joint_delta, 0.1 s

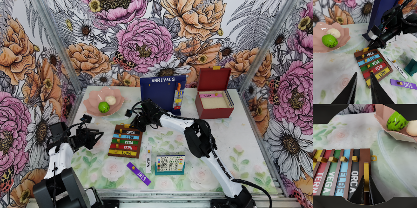R joints 41 149 120 -18 -33 -30, 417 183 33, 7 78 -62, 100 -9 0, 10. L joints 30 72 40 -27 54 41, 298 320 151, 67 -54 -51, -54 -82 17, 26. Camera -140 58 887, 65 -2 -76, -1 -100 2

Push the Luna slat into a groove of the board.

R500489507485503504490 L529544521569607593501
